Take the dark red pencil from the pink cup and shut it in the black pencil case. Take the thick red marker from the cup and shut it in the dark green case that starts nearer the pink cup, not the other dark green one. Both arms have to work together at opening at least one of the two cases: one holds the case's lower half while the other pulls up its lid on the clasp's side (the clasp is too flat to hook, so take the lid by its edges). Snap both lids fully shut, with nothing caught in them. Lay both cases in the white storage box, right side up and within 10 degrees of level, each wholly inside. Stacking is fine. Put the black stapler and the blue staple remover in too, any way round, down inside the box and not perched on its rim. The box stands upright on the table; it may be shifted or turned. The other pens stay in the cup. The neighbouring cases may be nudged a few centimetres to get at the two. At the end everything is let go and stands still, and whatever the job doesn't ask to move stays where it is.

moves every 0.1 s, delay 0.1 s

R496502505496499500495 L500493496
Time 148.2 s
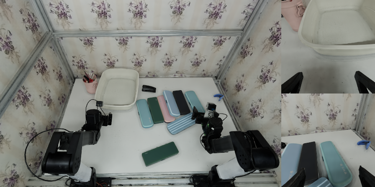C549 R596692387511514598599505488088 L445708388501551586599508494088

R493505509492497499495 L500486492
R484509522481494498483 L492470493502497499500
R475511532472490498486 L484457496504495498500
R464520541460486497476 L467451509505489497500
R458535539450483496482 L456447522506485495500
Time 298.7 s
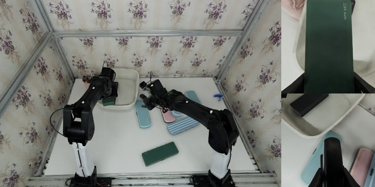C549 R511686392468576557579488561031 L451693412489591540598502521068

R463471469518523519490 L505517556505524499490
R459478475518524521490 L505531543504517499490
R455484478517524523490 L504535531505511499490
R453495479515524523490 L503530530508506499490
R456502482513522521490 L501518527510504499490
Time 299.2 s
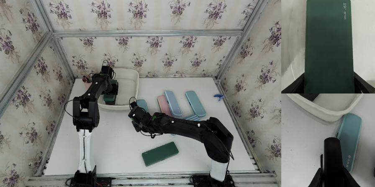C549 R499700369480575563588486545031 L452709428499593538600502499068

R458503485513521521490 L500513523510502499490
R467499498513517521490 L500508517508502499490
R472495508513513521490 L499505513506502499490
R476489515512508521490 L499503510504501499490
R479495512509504518490 L499502508503501499490
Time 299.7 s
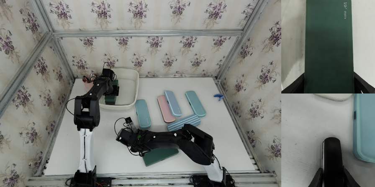C549 R492716360488571570595488529031 L453713432500590544600502497068

R482495510507502514490 L499502508503501499490
R484496506504501511490 L499502507503501499490
R485496504502500509490 L499502506
R487496502501500508490 L499501504
R488496502501499507490 L499500503
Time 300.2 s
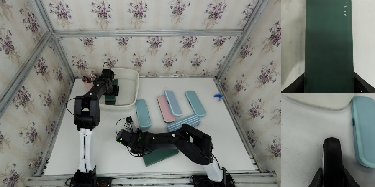C549 R490716363485564575597493525030 L452714433501589546600501496068

R488496502500499507490
R488497502500499507490
R488496502500499507490
R488496501500499507490
R488497501500499507490
R488496501500499507490 L500499500500500500515
R488496501500499507490 L500499500500500500515
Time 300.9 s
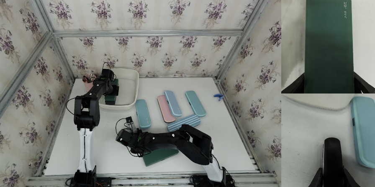C549 R490716363485564575597493525030 L452714434501589546600501496068

R488496501500499507490 L500499500500500500513
R488497501500499507490
R488496502500499507514 L500488496
R488496502500499507514 L500478492
R488496501500499507513 L500468489
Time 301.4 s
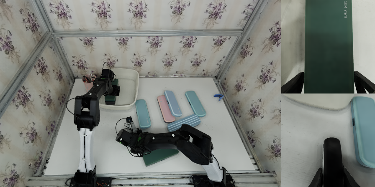C549 R490718362485565574597493525036 L452715433501589545600501496081

R487484504503500508500 L499456488
R489470499503499508500 L500445492503500499500
R491459495503500507500 L500437497505500499500
R494449491504500507500 L502426498507500499500
R496439488504500507500 L503420494506499500500
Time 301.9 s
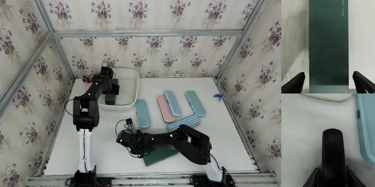C549 R490720361485567572596494526043 L452708431501591542600501496081

R494434492505500508500 L508413479506497500500
R495436497505501507500 L514407467507495501500
R513439511504508506500 L522418447507493501494
R532440520504514505500 L530430438509492501494
R555449530504519505505 L534454427508490501493
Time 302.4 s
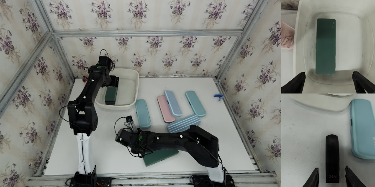C549 R491707358484568572597496525043 L456683423500588548600501499078

R570457539504522505505 L533472425509489500500
R579468542505523504505 L532481428511487500494
R580476540505523502500 L531481431513486500500
R576477538505522502500 L530481436515486499495
R574475538506521503500 L528484437516485499500
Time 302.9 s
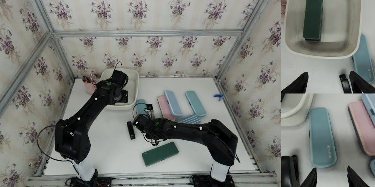C549 R519701371503570572600497499049 L472678390494586550600504504069

R574474538506521503505 L523498441515484499495
R574475538506521503505 L519510445514483499500
R572476538506520503505 L513528454514482498494
R572478536505519502500 L510539460514482498500
R570478536505517502500 L509543467515483497495
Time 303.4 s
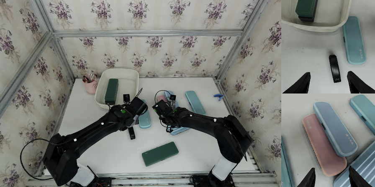C549 R551701385525571566595497468055 L484687364487582556599507512061

R569478537505517502500 L510541473516484496500
R568477538506516502505 L508528485515486495500
R567476541506516501505 L505519492513488495500
R566476544506516501505 L502503500512490495500
R566480545505516500500 L499495503510493496500
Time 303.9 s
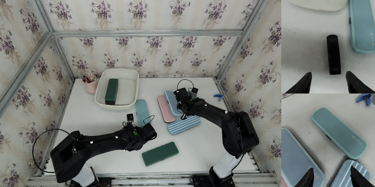C549 R582700397541572556582498443061 L488705353480577561597506523057

R568483542504516499500 L498493503508495498500
R569483540503516498500 L496493501506497500500
R570483539502517498505 L496494500505498501500
R571483538502517498505 L495495500504498501500
R570487536501517498505 L496495500503499501500
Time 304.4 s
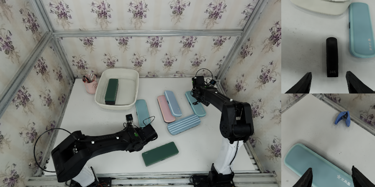C549 R611700413553573544564499423066 L489705354480574564596501528057

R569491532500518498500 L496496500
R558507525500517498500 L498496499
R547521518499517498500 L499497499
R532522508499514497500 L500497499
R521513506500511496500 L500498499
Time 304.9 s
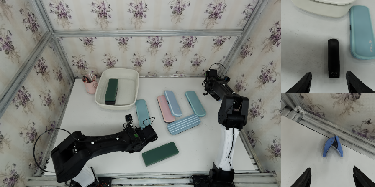C549 R635708424560575529546498411069 L488704354479572566596502529057

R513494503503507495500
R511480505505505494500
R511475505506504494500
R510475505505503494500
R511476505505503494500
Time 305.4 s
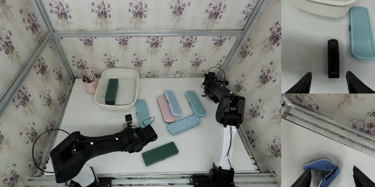C549 R637715424560577523541496409069 L488703354479572566596501529057

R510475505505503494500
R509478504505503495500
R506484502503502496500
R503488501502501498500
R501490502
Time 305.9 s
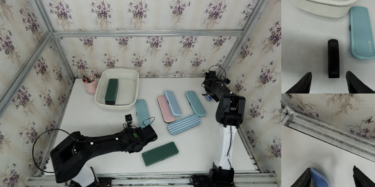C549 R639711425564573524539496408069 L488703354479572566596501529057

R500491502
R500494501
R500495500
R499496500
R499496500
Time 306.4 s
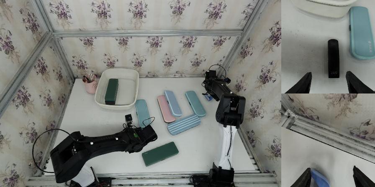C549 R639710426565572524539497408069 L488703354479572566596501529057

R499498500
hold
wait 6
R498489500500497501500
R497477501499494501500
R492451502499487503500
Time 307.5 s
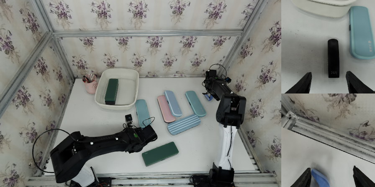C549 R639708425564572525539497408069 L488703354480573566596501529057

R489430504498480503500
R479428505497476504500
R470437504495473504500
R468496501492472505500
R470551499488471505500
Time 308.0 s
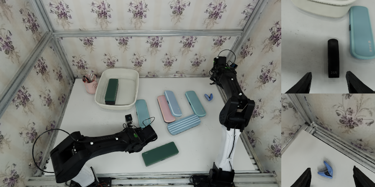C549 R635680428556572541557502418069 L488703354480573566596501529057

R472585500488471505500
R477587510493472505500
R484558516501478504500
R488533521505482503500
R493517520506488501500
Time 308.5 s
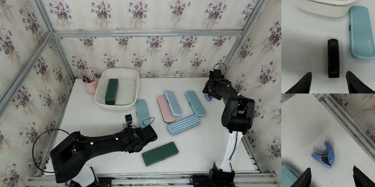C549 R627705424538582542578495438069 L488704354480573566596501529057

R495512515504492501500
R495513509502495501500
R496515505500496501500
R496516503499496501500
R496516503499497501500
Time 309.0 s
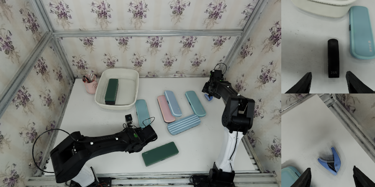C549 R626705428536580549582499442069 L488703354480573566596501529057

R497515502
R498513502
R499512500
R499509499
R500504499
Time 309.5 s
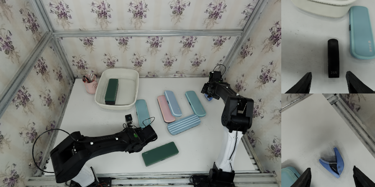C549 R626708428534580549583499444069 L488704354480573566596501529057

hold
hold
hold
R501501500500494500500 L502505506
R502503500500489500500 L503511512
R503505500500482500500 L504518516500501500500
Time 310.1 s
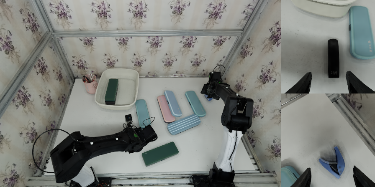C549 R626710428532581549584499446069 L489703354480572566596501528057

R503503501501477500500 L504524519
R501499504502474500500 L501531518
R498495506503472500500 L499534515
R495492506504478500500 L498529511
R494496506504481500500 L499525510
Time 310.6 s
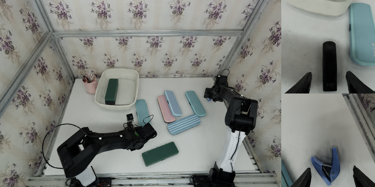C549 R629714427519582554595499468069 L490711359480573566596501528057

R494500505503484500500 L499522510
R494501505503486500500 L497524509
R495501504502490500500 L496521506
R495506504501493501500 L496515503
R496509503500496501500 L497510502
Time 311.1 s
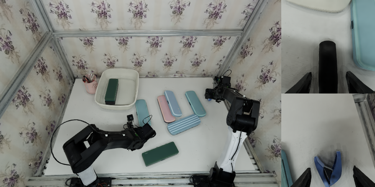C549 R628714429510581558599499484069 L490716362481572566596500527057

R497510503500497501500 L495510501
R498509504 L494510500
R499507504 L494510500498500503500
R499506505 L495509500499500503500
R499503504 L497506500
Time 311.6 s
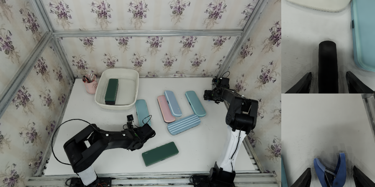C549 R628719430509581558599499486069 L489718362481572566596500527057

R499501503 L498503500
R499498503
R498497502
R498498502 L500499500500500500460
R498498502 L499499500500500500460
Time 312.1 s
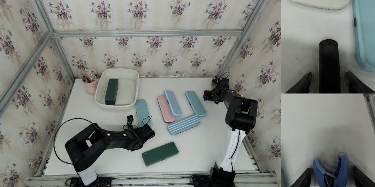C549 R628720430509581558599499486069 L489719362481572566596501527048

R499498502501499501460 L499499500500500500461
R499498501501499500460 L499500500500500500472
R500498501501500500460 L499500500500500500472
R500499500500500500468 L499499500500500500472
R500499500500500500469
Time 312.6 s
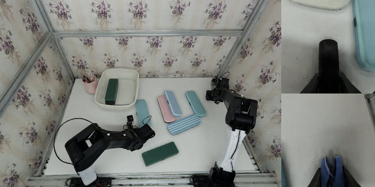C549 R627719430508581559599500487032 L489719362481572566596501527029

R500499500500500500469
R500499500500500500469
hold
R500489500 L500490500
R500479500 L500481499
R496460498 L500464499
R492440496501498500490 L503447502
R481420488502495500490 L506434507502500497490
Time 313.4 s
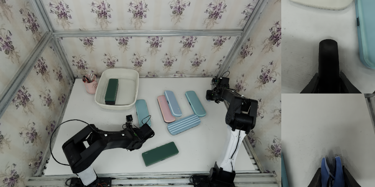C549 R627718430507582557599500487032 L487716361479573564596504527029

R471404482503492499490 L505430510502501498490
R457407475503490499490 L499429519501503500490
R446419470502488500490 L496428527500505501490
R437446461499488501490 L495428537500507501490
R434465455497488501490 L497428542501509501490
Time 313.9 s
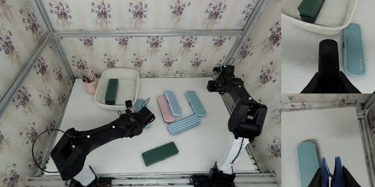C549 R616687425503579562600500496032 L488690370481573566596501527029

R430484448496489501490 L498441550501511501490
R427492447497490500490 L499455557501512502490
R427493447499492500490 L500477567501513502490
R430491450501493500490 L502488574502513501490
R434488453502495500490 L505490581505514499490
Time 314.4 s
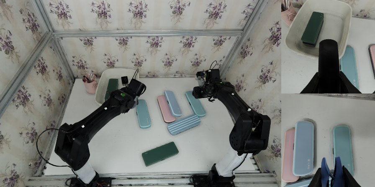C549 R584683406490582557599501516032 L482673392484573567598502520029

R436488456503496500490 L508485587508514497490
R436489457503496500490 L509480591511514495490
R437491456503497500490 L509477592512514495490
R438491456503497500490 L509484588512513495490
R439492456503498500490 L508492583511513496490
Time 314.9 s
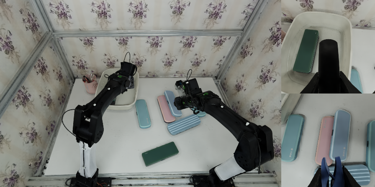C549 R553682387480582554595501532032 L479676424491573568599502510029

R441492456502498500490 L509514569508513497490
R442493455502499500490 L509531559506513498490
R446499458502499499490 L510540542504511498490
R447505462502499500490 L512536534505509497490
R452520469502499500490 L514524525507507496490
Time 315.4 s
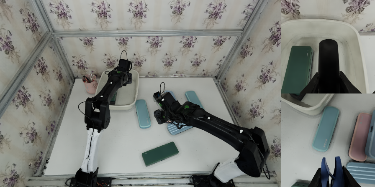C549 R524682367472581551589501546032 L476693445498575566600503500029

R454531474502499500490 L515517520508505496490
R459545479503498501490 L513519516508503496490
R463557482504497501490 L511525516507502497490
R467562485504497502490 L511531515505502497490
R466558488505497504490 L511532515505502497490
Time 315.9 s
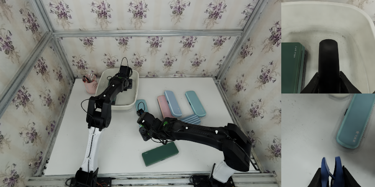C549 R507702354471584546583499555032 L477707447500576565600502497029

R473542496506499506490 L511532512504502497490
R481529502506501506490 L510532510503502498490
R489510507506503506490 L510519510504502497490
R493498507506503505490 L510507511505502497490
R496494506505503503490 L510499510505502497490
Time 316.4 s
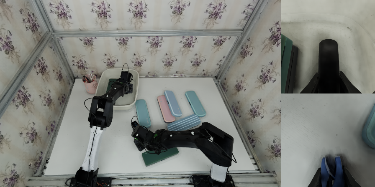C549 R500720351467583545581500559032 L477718448500576565600503497029

R499496504504503502490 L510500508504502497490
R501497503503503501490 L510501508504502497490
R502498502503503500490 L510501508504502497490
R502498501502503500490 L509501506503502498490
R502498501 L507501504
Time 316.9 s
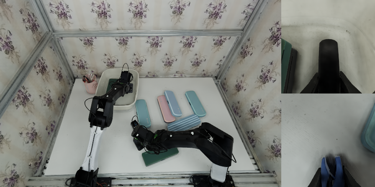C549 R499719352466581548581501558032 L478718450501575567600502496029

L506499502
L504499501
L502499500
hold
hold
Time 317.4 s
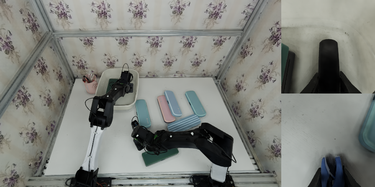C549 R499719352467581549582500557032 L479718451503574568600501496029

hold
hold
hold
hold
hold
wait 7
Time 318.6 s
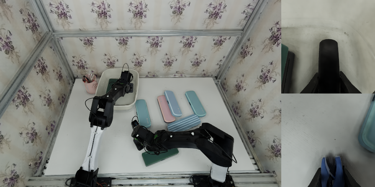C549 R499718352466580549582500557032 L479718451503574568600501495029

hold
R500501499500500499534 L500500500500500500515
R500501499500500499534 L500500500500500500515
R500501499500500500528 L500500500500500500514
hold
R501493498 L500487496
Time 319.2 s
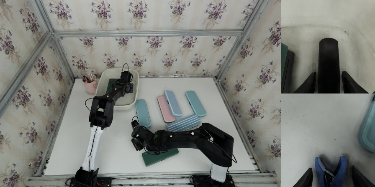C549 R499718352466580549582500557064 L479719450503574567600501495042

R503485496 L499475492
R504478494 L499464487
R505475492 L499453483
R505476495 L500445488503500499500
R504476498 L501445493504500499500
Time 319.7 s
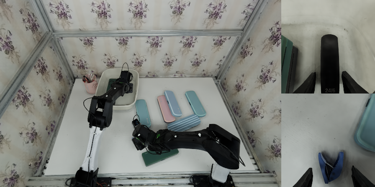C549 R500712350465580549582501557064 L478714447502576565600501495043

R523475511499504498500 L501444494502499499500
R543475521499507498500 L502439493
R563477529498510497500 L505430478499494499500
R574484532497510496500 L507427463497491498500
R575491528496508495500 L510444439495487498507
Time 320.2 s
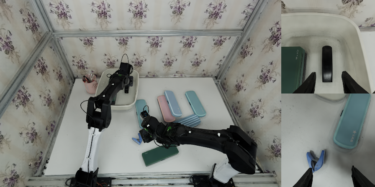C549 R513700357468578553587502549064 L480696445502575566600501496043

R574494525495507495500 L511459425495484498507
R572493524495506495500 L509477415494482498507
R570492524495505496500 L508486416494480498500
R568492524494504496500 L506492419495479498505
R567492523494504496500 L504494420495478498500
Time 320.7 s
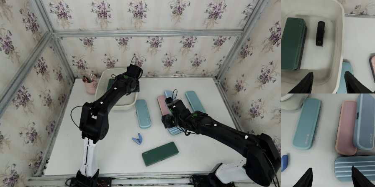C549 R545692371480580557595501532064 L489685416496581558600499508053

R561491521494503497500 L503494419495478498505
R554486522496502499500 L502492418496477498500
R537486516 L501495418496477498506
R523490511498498500500 L499498417495477499500
R508497504497496500500 L496510423494476500505
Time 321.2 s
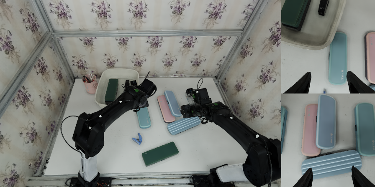C549 R571688381489582556598499519064 L497684385489586550597498525061

R499500501497495500500 L494520428494476501500
R497501501497496500500 L491537436494476501505
R497502502498497500500 L490548443495477501500
R497501503 L491551453496478500505
R498502503 L494550461498479498500
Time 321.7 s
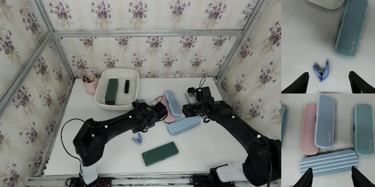C549 R572687381488583555598499522064 L501697358479590537590503544068

R498501503 L498539473499483497500
R499502501 L497532481499486498500
L496520490500490500500
L493511493500493501500
L491507494500495502500
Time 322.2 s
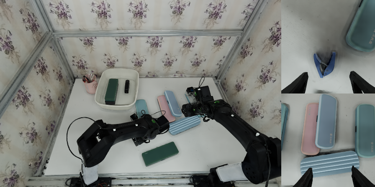C549 R571688381487583554597500524064 L502709350478592533582499557070

L490506494499496503500
L489506494499497504500
L489506494499498504500
L489505494499499504500
L492503496499499503500
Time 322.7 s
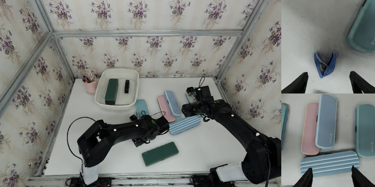C549 R571688381487583554597500524064 L501710350477592532581499559070

L495500499
L497498500
L497498500
L498498501
L499498501
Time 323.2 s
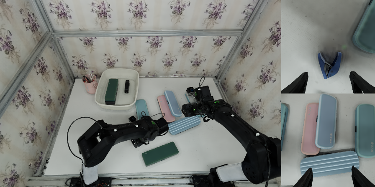C549 R571688381487583554597500524064 L500711349475592531580502560070

L499498501
L500499502
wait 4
L502504500500505500500
L502509500500510500500
L502515501500511500500
L503516502501511499500
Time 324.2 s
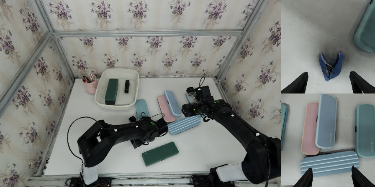C549 R571688381487583554597500524064 L499713348474591531582504557070

L506513504502509497500
L507507505502507497500
L507505505502504497500
L506505505502503497500
L503508504501502498500
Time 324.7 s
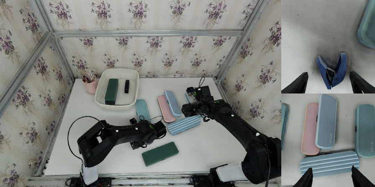C549 R571688381487583554597500524064 L499718349477591533586503551070

L502510503
L502510503
L502510503
L501509502
L501507502
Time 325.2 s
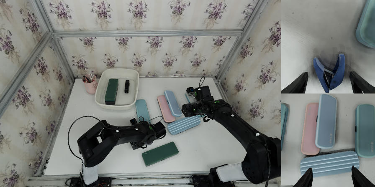C549 R571688381487583554597500524064 L500719349479591534587501550070

L500506501
L500506501
L499506501
L499504501
L500501501500500500460
